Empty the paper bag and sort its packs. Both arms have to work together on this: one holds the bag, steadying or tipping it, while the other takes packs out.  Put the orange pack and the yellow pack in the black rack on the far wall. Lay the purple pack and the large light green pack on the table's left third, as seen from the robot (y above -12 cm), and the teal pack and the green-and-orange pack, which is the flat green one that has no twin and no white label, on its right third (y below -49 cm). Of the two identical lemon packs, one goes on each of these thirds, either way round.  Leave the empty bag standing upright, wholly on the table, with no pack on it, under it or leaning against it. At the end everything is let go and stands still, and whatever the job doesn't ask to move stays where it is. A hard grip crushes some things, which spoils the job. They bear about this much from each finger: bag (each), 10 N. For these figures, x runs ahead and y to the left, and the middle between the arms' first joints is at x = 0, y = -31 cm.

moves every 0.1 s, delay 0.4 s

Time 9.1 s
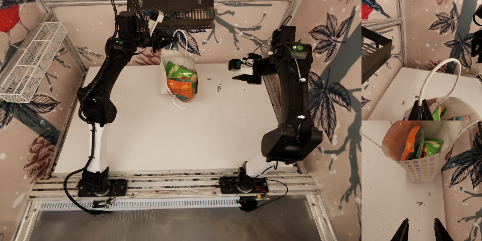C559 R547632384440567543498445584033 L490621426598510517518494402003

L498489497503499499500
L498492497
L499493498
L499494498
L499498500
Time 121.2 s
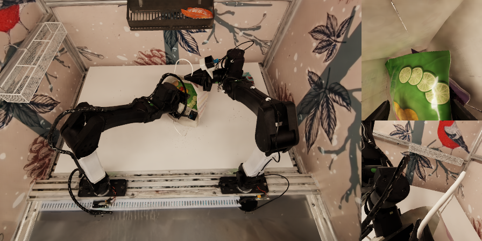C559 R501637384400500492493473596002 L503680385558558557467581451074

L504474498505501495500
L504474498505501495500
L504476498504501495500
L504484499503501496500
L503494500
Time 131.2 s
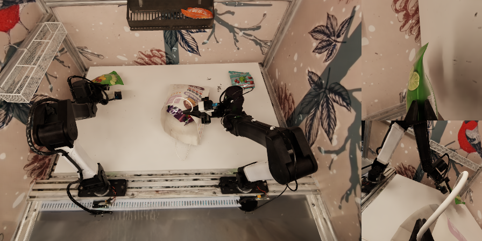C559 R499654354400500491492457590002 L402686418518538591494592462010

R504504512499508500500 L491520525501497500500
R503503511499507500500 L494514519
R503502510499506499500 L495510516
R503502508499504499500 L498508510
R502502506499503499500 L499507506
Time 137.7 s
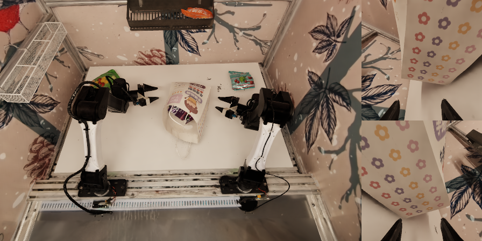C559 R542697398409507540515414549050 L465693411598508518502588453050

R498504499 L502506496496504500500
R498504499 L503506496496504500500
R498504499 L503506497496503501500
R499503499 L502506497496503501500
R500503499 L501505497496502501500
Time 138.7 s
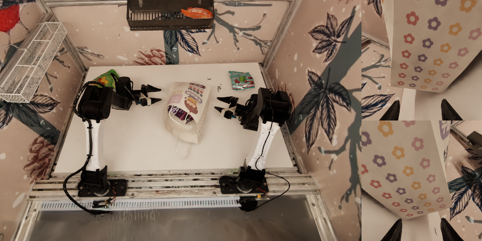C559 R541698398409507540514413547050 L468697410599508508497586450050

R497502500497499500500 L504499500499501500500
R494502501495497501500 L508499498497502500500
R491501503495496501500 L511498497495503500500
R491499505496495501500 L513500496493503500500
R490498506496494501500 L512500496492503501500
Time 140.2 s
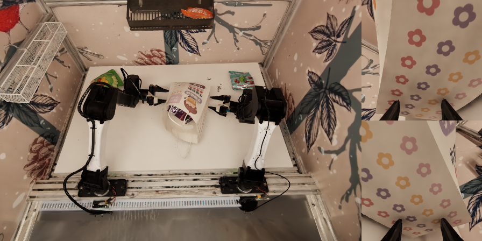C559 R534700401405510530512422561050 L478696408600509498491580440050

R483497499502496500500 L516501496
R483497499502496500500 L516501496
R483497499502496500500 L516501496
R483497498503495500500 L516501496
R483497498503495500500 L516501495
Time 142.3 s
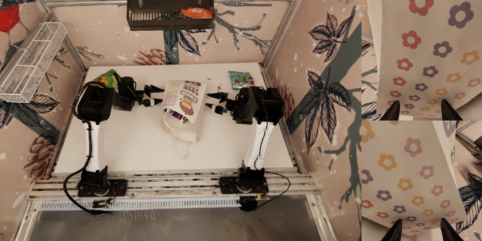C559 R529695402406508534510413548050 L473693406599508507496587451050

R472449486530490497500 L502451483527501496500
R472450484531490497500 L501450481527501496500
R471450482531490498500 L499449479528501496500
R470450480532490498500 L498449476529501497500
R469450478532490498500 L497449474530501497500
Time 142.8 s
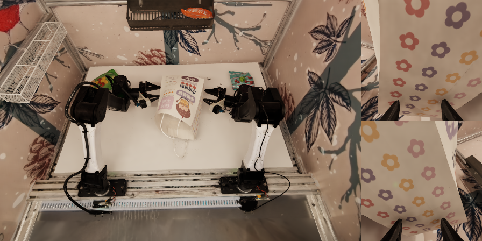C559 R525685401405504531506405531050 L469684404599505511499595469050

R469451477532490498500 L497451473529501497500
R470451476532491498500 L497454473528501498500
R472452476531491498500 L498455472528501498500
R474452476530492498500 L499454471528501498500
R476449477531492499500 L501452473528502498500
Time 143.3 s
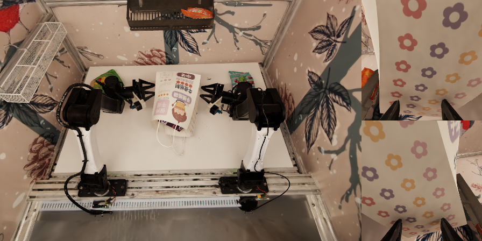C559 R519676399404500527502400508050 L464674400599500515501600491050

R477446478531493499500 L502452474527502499500
R480442483528493499500 L503447479525501499500
R481436488527492499500 L505444484522501499500
R483434495523492500500 L507444492518500498500
R484437499519493500500 L508445498515500498500
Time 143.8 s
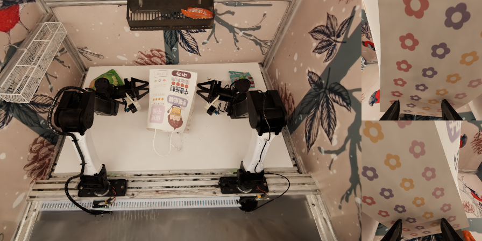C559 R515666395403497523500401485050 L459664395599495516502598517050

R485442502514493500500 L509448506510500498500
R485444504511493499500 L510451509507500498500
R485449506509493499500 L510452514505499498500
R486455506508493499500 L511456516503499498500
R486463507506492499500 L512461518
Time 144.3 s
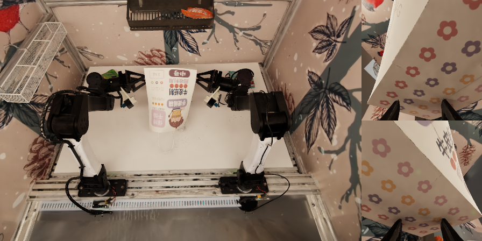C559 R513651398402493520499406466050 L458649394599493515501593537051

R486470509503492499500 L512467520
R486476512501493499500 L512476520497499498500
R486479512499493499500 L513483520495499498500
R486480511499493499500 L513484519495499498500
R486479510500493499500 L513483519496499498500
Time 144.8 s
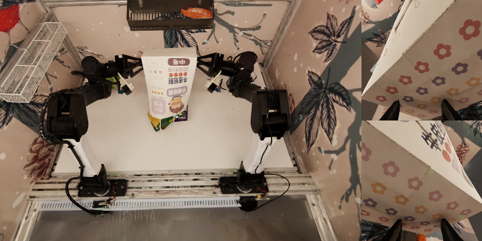C559 R513635406402492518500409458050 L458634402599492514501590544051

R486479508500494499500 L513482519497499498500
R486479508500494499500 L513483519496499498500
R486481506500494499500 L514484517496499498500
R486483505500494499500 L514486516496499498500
R486488499500494499500 L513491510496499498500
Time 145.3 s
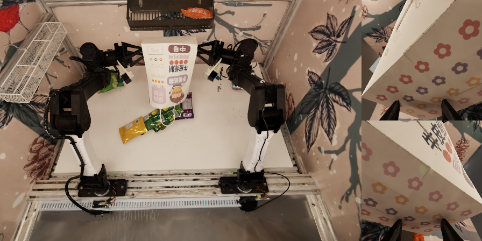C559 R513629415402492517501409459050 L458628410599493515500590543051

R485491494500494499500 L513494505497499498500
R485493491501494499500 L513497502497499498500
R485492490502494499500 L513496501498499498500
R485491489503494499500 L513495500
R486491489503494499500 L513494500
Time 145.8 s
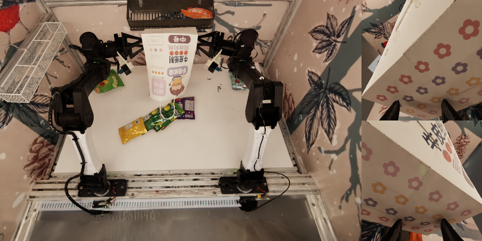C559 R513625421402492517501408461050 L458623416599493515500591541051

R486490489504494499500 L513494500
R485490489504494499500 L513493500
R486490489504494499500 L513493499
R485482486499494500500 L512485497495499497500
R484473484494494500500 L512477495491499497500
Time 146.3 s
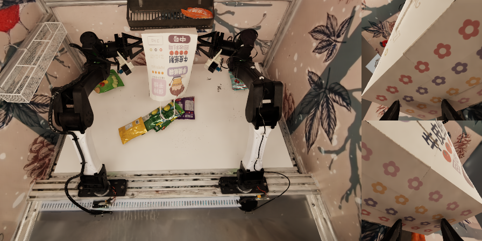C559 R513625422402493517501407463050 L458624416599494516500592540051

R483464481490494500500 L511467492486499497500
R482455478488494500500 L510458488483499497500
R481452474487494500500 L509456485481499497500
R480451472486494500500 L508456483481499497500
R478459472484494500500 L506465483479498497500
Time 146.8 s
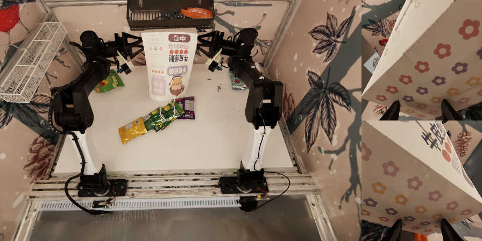C559 R513625422402493517501405468050 L458623417599494516500594535051

R476469474481494500500 L504476485476498498500
R474479476479494500500 L502486487474498498500
R474484476477494500500 L502491489474498498500
R474485476477493500500 L502494488472498497500
R474484475477493500500 L501494486471498497500
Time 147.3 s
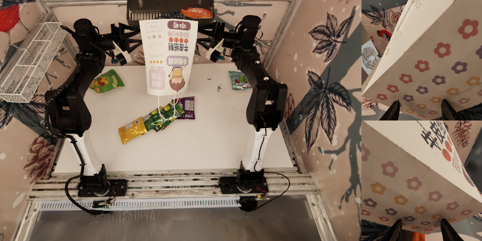C559 R513617422402497517501400490050 L458614415598496518501599514051

R473483475477493501500 L501495485470498497500
R472487476475492501500 L500497485469498498500
R472490477473492501500 L500499486468498498500
R472492478472492501500 L500500486468498498500
R471499481470491501500 L500501485467498498500
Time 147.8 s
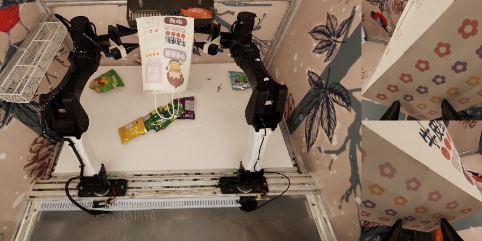C559 R510618421402503517501403524050 L455614414598501521503598481051

R470507482468491501500 L500502484467498497500
R467516484467491502500 L498509484467499495500
R466523484466491503500 L496517485467499493500
R463528485466490504500 L495525485467499491500
R462534487467490504500 L494530485467500489500
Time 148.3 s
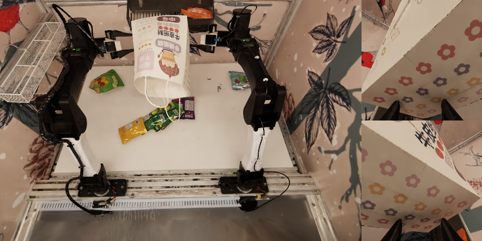C559 R506618419401508514501416555050 L450618413597507524508584446051

R462535489468490505500 L494527485470500488500
R462533488470489506500 L495521485473501488500
R462529487471489506500 L496513485477501489500
R462527487472489507500 L497509486479501489500
R462525486473489507500 L498511487480502490500
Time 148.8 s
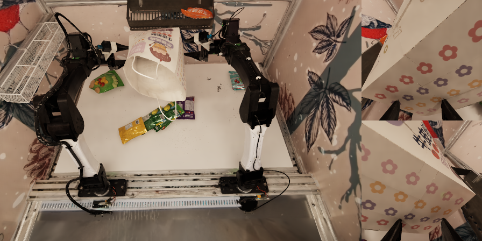C559 R500632420401511508502449586050 L444633412596509527520549415051

R462525485474489507500 L498515488479502490500
R462523485476488506500 L497520490479501490500
R462520485477488506500 L496528493477500490500
R463523487479488506500 L496537498476500491500
R463528488479488505500 L496540501478499492500
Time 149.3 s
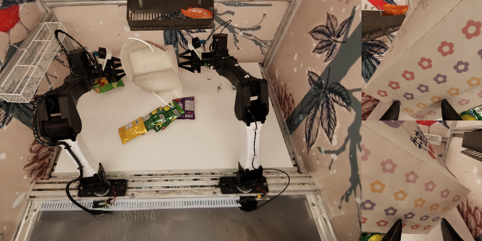C559 R493650422400507503502489599050 L437646411595505529529511405051

R464533491482488504500 L497543504480499493500
R465535493484489502500 L498546505482498493500
R467527494488489502500 L498543506485498494500
R468518495492489502500 L499539505487498495500
R468513495494490503500 L500533505489498496500
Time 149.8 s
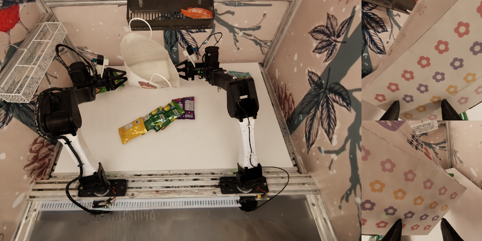C559 R487668425400503498499526596050 L431660411595502530530477407051

R469513495495490503500 L500532505490498496500
R471512495496491503500 L501531505490498496500
R471511495497491502500 L502528506491498497500
R474498492501492502500 L505513505496499498500
R476486490505493503500 L506500504
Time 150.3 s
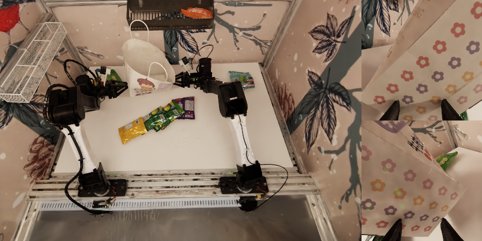C559 R482688428400502493495551586050 L427679414594501533530453417051

R478481488507494503500 L508494502504501501500
R478480488508494503500 L508493501504501501500
R478481487508494503500 L508494501504501501500
R478482487509494503500 L508494501504501501500
R479483488508494502500 L508495501504501501500
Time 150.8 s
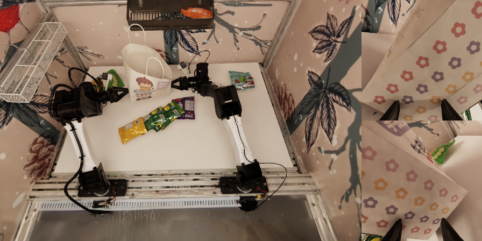C559 R480697430400501491493561579050 L425689416594502535529441424051

R479484488508494502500 L508495501503500501500
R479485487507494502500 L508496500503500501500
R479486487507494502500 L508496500503500501500
R480486487507494502500 L508496500503500501500
R479486487507494502500 L508496500503500501500
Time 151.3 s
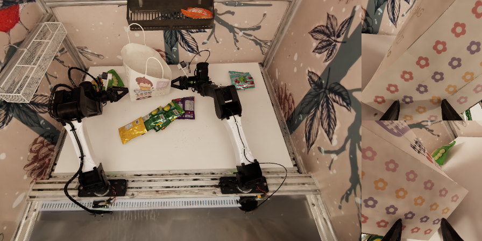C559 R479696430400500491493560579050 L425689416594501535529442424051

R479489487507494500500 L508501501502501503500
R479492488507494498500 L508505501501501505500
R479495488506493495500 L508509502499502507500
R479496489506493493500 L508508502499502509500
R480499488505494492500 L509509500499502510500
R480508485503494491500 L510513496497502510500
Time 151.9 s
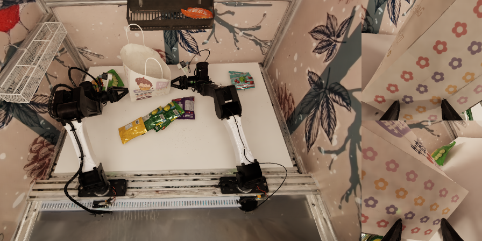C559 R479696431400501490493560580050 L424691416594502535529442424051

R481520482499494490500 L512517492495502510500
R481526482498494489500 L512519493495503510500
R482525481497494489500 L513519492495504509500
R482521479496494490500 L513519492495504507500
R483515477495494493500 L514515491495504505500
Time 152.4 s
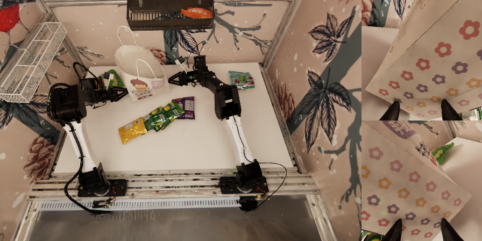C559 R479692433401509489496554584050 L423694419593511534534444425051

R482508478496494496500 L515510491497504503500
R481503481498493498500 L515504494499504501500
R481500483499493500500 L515503495499504501500
R481500484500493500500 L515502495499504500500
R481500484500493500500 L515502495499504500500
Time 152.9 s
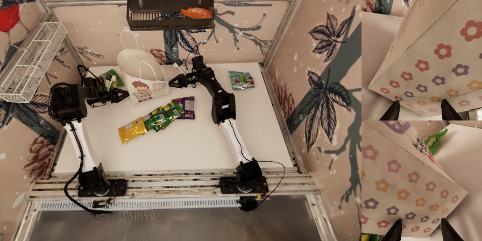C559 R479699433403520489502555583050 L423699418592521533540444428051

R481499484500493501500 L515502495499504500500
R481500485500493501500 L515502496500504500500
R481501484500494502500 L514503497499503500500
R482502484499495502500 L513504497498503499500
R483506484498496502500 L505503495498501500500
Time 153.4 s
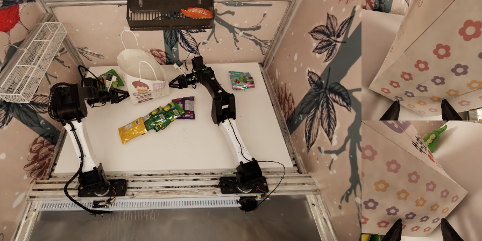C559 R479700432403521489503557582050 L423699418592522533540444428051

R484508484497496503500 L498502494498499500500
R494507485497499503500 L488498489499496501500
R504506486496501502500 L477494484501493503500
R516488491500504501500 L475479471508487508500
R500500500500500500500 L500500500500500500500
R500500500 L500500500500500500500
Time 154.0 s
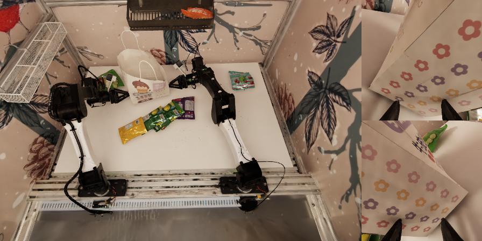C559 R479702432403520488503559581050 L422700418592522533540443428051

R498502510503500501500 L501506509
R504509500 L503509486495500498500
R505507499 L500504489497500498500
R506507500 L498500493
R506506500 L498500494
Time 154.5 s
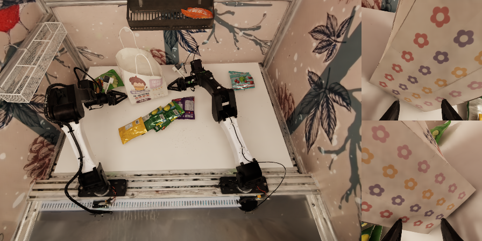C559 R477703430403519487501559581050 L420700415590525537544444430051

R505504500 L498500494
R505504500 L498500494
R505502501 L499498496
R505501501 L499497498
R505501501 L499496499
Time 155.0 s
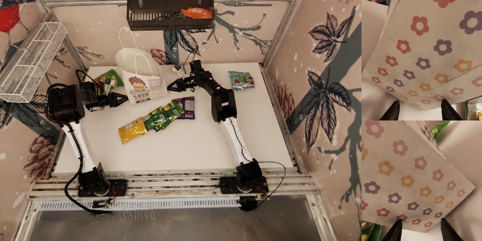C559 R477704429403519487501560580050 L421702414590525536544442431051

R503502501 L499496500
R502502500 L498496500
R501502500 L498496501
R501502500 L499497501
R501502501 L500497501
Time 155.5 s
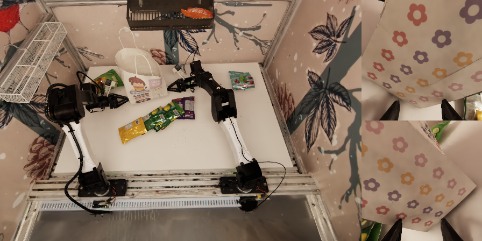C559 R477704429403518486500560580050 L421703412590525535543441432051

R501502501 L500497501
R501502501 L500497501
R504496500 L497491499502498502500
R506491500499502498500 L495484497503496503500
R510482501499503497500 L489472493507493507500
R514474501498504496500 L483465492510489510500
R521463500497506495500 L481465485516486516500
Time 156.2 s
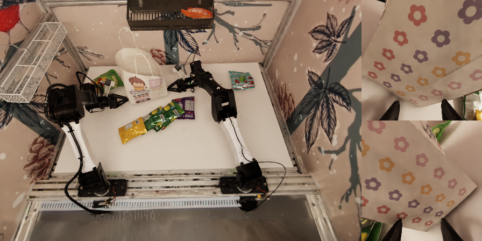C559 R477704429403518486499560580050 L421703412590524535543441432051

R527453496496507494500 L481469480520483520500
R535444491494509491500 L489476479523482524500
R538436489494511490500 L494480482524482527500
R538439482491511488500 L507486487524483530500
R536447477487511487500 L516490490524483532500
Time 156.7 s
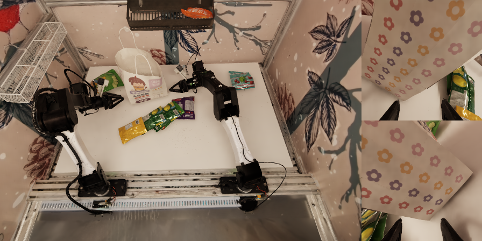C559 R482704427404523488506567574050 L418690403585526546552451430051

R525465469483510486500 L525493490523483533500
R516481460478509485500 L524493491523481532500
R509491455476507485500 L520491493524479533500
R503493454477506486500 L518490494524477533500
R499490459481505488500 L519492495523475534500
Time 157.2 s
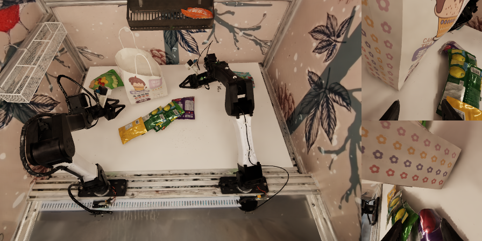C559 R497690420408538495528576559050 L426683387568535564571489430051

R498488464484505490500 L520495495521473534500
R498484477489504493500 L523499497518470535500
R499483484493503495500 L523500497517468535500
R498481493498502497500 L523500498517465535500
R497481496 L529492499520465534500
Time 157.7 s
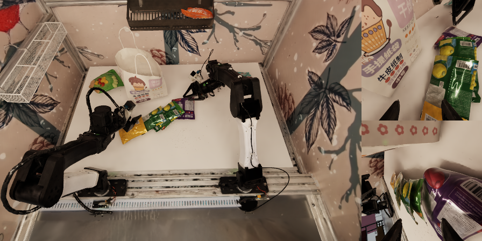C559 R502694402417554487548583528050 L447683374550540577570534437051

R496479499503501501500 L532489498521465533500
R495478501504500502500 L531492495521465531500
R495478502505500503500 L514499501518469525500
R494477503505500503500 L500506506517473520500
R495479503505500503500 L487508508514479514500
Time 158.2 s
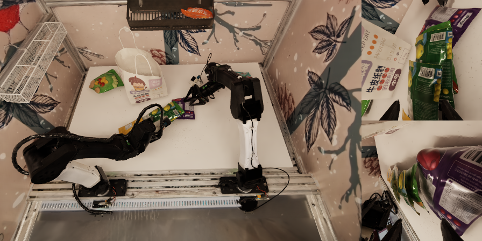C559 R504695396421558483556581517050 L470691366520546587552570451051

R496484503504500502500 L487505508513484511500
R497491503 L491497506512488506500
R498497503 L494491505511491503500
R499499502 L495490504510492501500
L495491504510493501500
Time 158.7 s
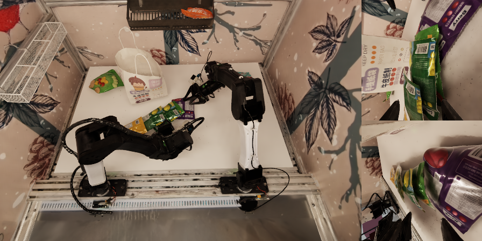C559 R503691395420559484556581519050 L482696365489538592538587469051

L496491504510493501500
L496491504509493501500
L496492503508494501500
L495492502507495502500
L494494501505497502500
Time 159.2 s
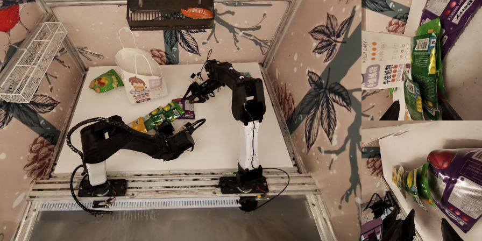C559 R503690396420558485556581519050 L481697366484535592537589473051

L496496501504498502500
L498497501
hold
hold
hold
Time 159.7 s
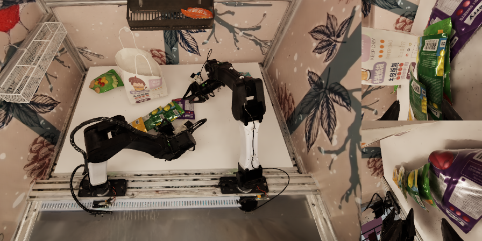C559 R502689396420558485555581520050 L480695367479529593538590480051

L500502499
L500502499
L499503499
L499503499
L499503499
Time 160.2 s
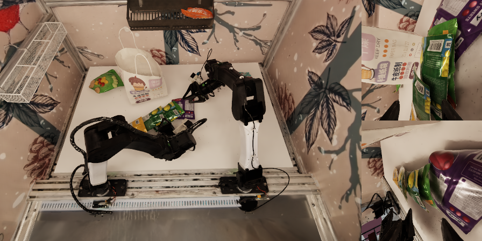C559 R502689396420558485555581520050 L480694367479527594538591483051

L499503499
L499502500
hold
hold
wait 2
L498502502502498500490
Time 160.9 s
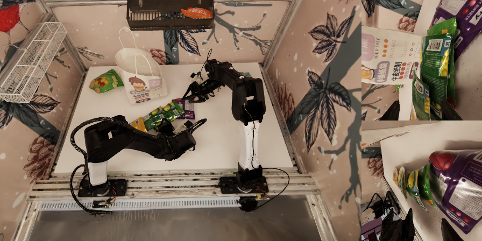C559 R502689396420558485555581520050 L480695367478527594537591483051

L496503505504496501490
L492504509508493502494
L489501512511490502500
L488495516511491501500
L489490518509493500500
L492486518507495499500
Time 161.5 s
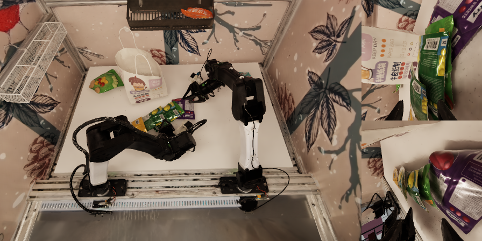C559 R502689396420558485555581520050 L480697368478526594536592483041

L493486518505497499500
L495487516504498499500
L495489514503499499500
L498490512503500498500
L500491510
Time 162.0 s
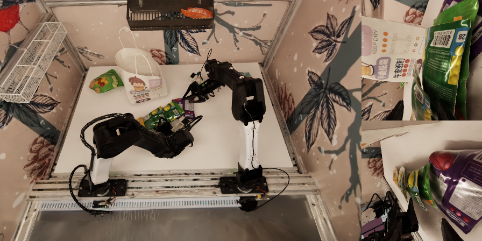C559 R502689396420558485555581520050 L475698373470518594534594493041

L502493506
L503495505
L503496503
L503497503
L503497503
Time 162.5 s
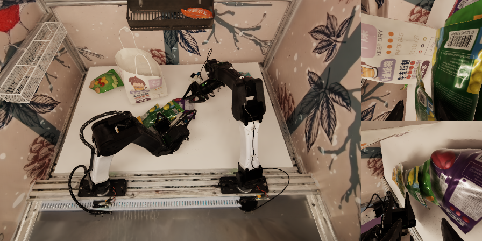C559 R502689396420558485555581520050 L473695377468515593533594496041

L503498503
L503498502
L502498502
L502498501
L501498501
